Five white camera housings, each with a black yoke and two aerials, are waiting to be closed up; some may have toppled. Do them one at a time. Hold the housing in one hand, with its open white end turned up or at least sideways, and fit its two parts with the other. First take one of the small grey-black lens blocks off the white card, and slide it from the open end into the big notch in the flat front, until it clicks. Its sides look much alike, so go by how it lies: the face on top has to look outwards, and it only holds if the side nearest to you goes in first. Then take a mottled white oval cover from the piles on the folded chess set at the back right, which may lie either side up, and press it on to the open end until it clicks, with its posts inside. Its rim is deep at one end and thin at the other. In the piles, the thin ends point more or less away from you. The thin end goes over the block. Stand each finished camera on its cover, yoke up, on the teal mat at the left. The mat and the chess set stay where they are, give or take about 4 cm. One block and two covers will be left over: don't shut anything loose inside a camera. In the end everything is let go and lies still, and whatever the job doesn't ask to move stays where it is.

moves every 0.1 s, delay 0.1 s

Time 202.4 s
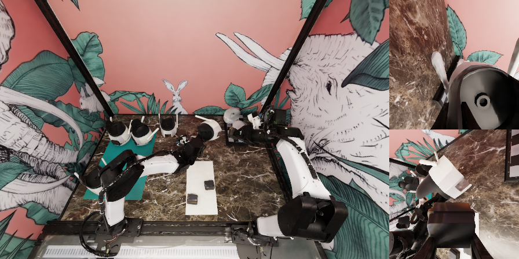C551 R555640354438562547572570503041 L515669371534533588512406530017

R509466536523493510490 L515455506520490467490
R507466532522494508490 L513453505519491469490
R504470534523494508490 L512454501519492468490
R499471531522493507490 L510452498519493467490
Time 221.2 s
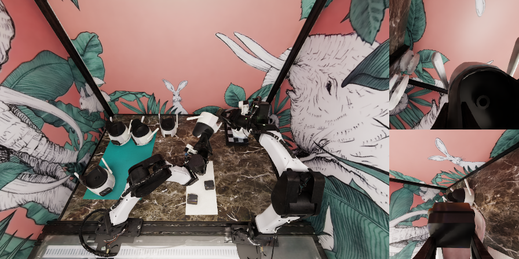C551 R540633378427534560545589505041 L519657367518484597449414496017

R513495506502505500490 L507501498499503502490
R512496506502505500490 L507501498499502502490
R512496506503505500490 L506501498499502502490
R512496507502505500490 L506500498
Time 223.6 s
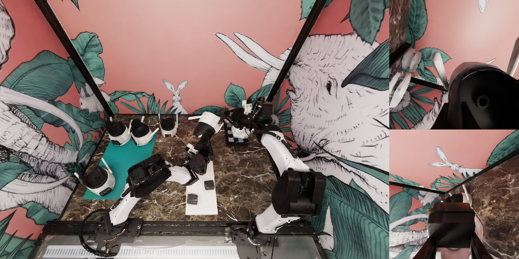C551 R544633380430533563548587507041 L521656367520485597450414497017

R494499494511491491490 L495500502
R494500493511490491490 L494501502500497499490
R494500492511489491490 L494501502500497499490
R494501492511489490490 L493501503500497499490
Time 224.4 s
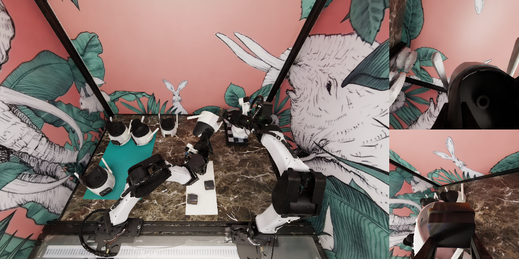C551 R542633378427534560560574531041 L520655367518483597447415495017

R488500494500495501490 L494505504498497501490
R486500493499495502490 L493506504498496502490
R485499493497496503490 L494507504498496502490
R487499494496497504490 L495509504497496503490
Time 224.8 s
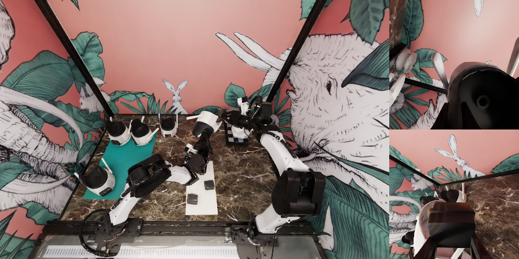C551 R541633378426533559560573534041 L519655367517483597447415495017

R488499494492499507490 L495508504498497503490
R489500495489501509490 L495508503498497503490
R489500495486502510490 L495507503498497503490
R489501494485502511490 L494507503498497502490
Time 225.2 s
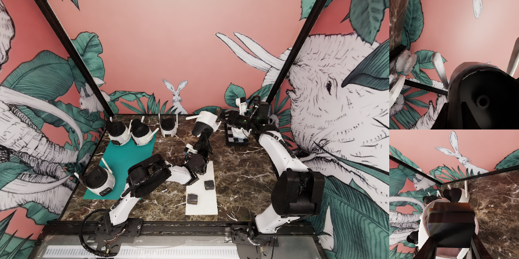C551 R538633377425533557557577530041 L518655368516483597447415494017

R489502495485503511490 L494507503498496502490
R489502495484503511490 L494507503498496501490
R488503495486503509490 L494505503498497501490
R488503496488503508490 L495504502499497501490
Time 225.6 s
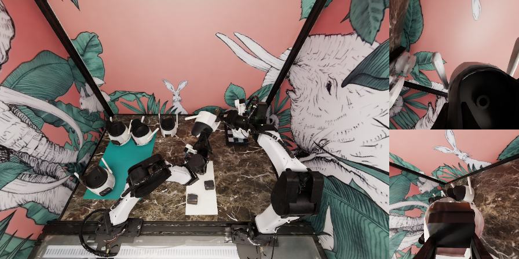C551 R536633376424533555551584519041 L518655368514484598446416494017

R489503497490503506490 L496504502
R489503496492501504490 L495504502499497501490
R488503495494500502490 L495503502
R487504495495499502490 L495503502499497500490
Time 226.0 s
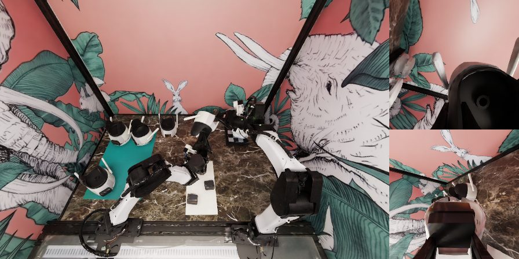C551 R534634376424534555547587512041 L516655368512484598446416493017

R489503495496499501490 L496503502
R489504494496499501490 L496502502
R489505493496498501490 L495502502500498500490
R488505492496498500490 L495502502500497500490
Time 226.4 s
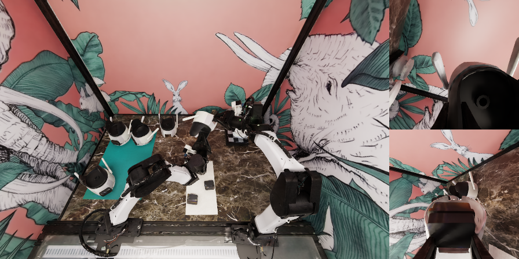C551 R532634375423535554547587511041 L515655368509484598445417492017

R489506492496498500490 L495502502
R492505493496498500490 L496502502
R495505495496499500490 L498502502
R496505495496499500490 L499502502
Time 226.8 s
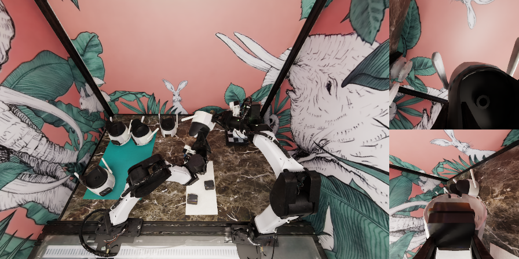C551 R530634374423535552547587511041 L514655368507484598444418491017

R496504495497499501490 L499502502
R496504496497499501490 L499502502
R496504496497499500490 L499502502
R497504496497499500490 L500502501
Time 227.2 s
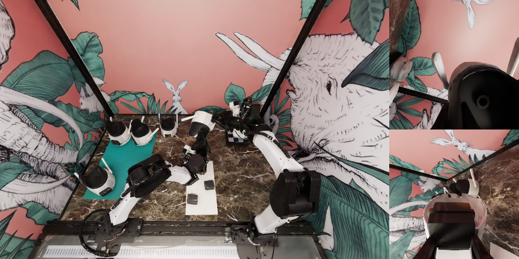C551 R529634374422536552547587511041 L514655368507484598444418490017

R498503497 L501502500
R499503497 L502502500
R498502497 L502502500
R498502498 L502502500
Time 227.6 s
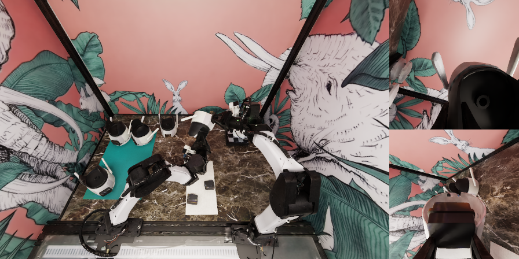C551 R529635374422536552548587510041 L514655368506484599445417490017

R498501498 L502503500
R498501498 L502503500
R498501498 L502503500
R498501498 L502502500
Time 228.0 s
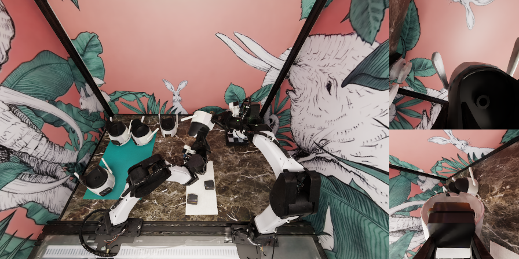C551 R529635374423537552548587509041 L513655368506484599445417490017

R498501498 L502502500
R498501498 L502502500
R498501498 L502502500
R498501499 L502502500
R499500499 L502501500
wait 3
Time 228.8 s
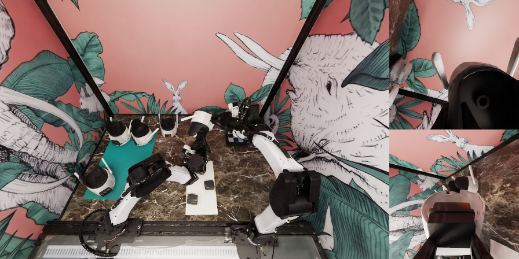C551 R528635373422537551548587509041 L513656368506484599445417490017

R500499499502499501490
R499498498503497500490 L501500500
R497500496501497501490 L502499500
R496502494500496501490 L502498500500501500490
R495504492499495501490 L503496500501502499490
R493506490498494501490 L503495500
R492508489496494501490 L504494500
R491509488496493502490 L504493500501503499490
R490511486495493502490 L505492500502503499490
R489513484493492502490 L505490500502503499490
R488515482492492502490 L506489500502504499490
R487516481491491502490 L507488500503504498490
R486517481491491503490 L508486500503505498490
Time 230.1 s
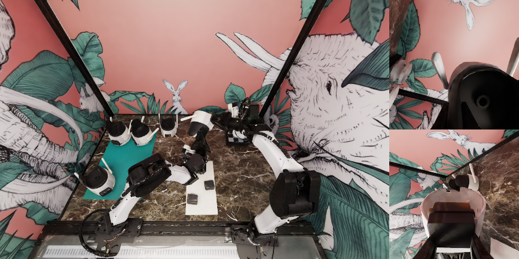C551 R528636372421537549547588509041 L513656369506484599445417490017

R485517481490491503490 L508486500503505497490
R484518479489491503490 L509484499503505497490
R483520477488490504490 L509483500504505497490
R481522475486489504490 L510481500504506497490
R480523473485489504490 L510480500504506497490
R479525471484488505490 L511479500505506497490
R478525470484488505490 L511478500505507497490
R477527468482487505490 L512477500505507496490
R476529466481486505490 L512475500506507496490
R475530463480486506490 L513474499506508496490
R473532461479485506490 L513472499506508496490
R472533459477484506490 L514471500507508496490
R472534459477484506490 L514471499507509496490
R471535456476484507490 L515469499507509496490
R469536454474483507490 L515468499507509495490
R468538452473482507490 L516466499508510495490
R500500500500500500490 L500500500500500500490
hold
R498501498
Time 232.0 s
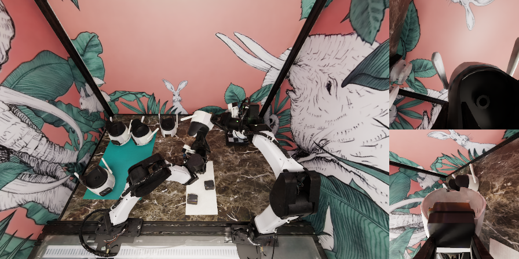C551 R528636372421537549548587510041 L513656369506484599445417490017

R497502497
R497502497498499500514
R497502497498499500514
R497502497498499500513
hold
R502499503
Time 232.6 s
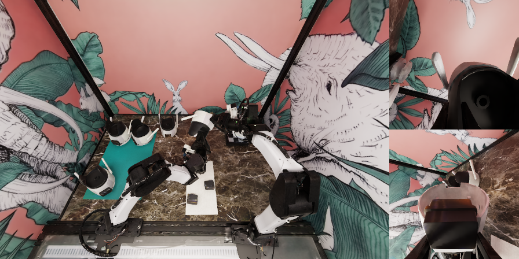C551 R527637371420538547547588508053 L514655369508483598445417490017

R502499503
R514493495
R525488487
R526487487
R535485486507502498500 L497500500
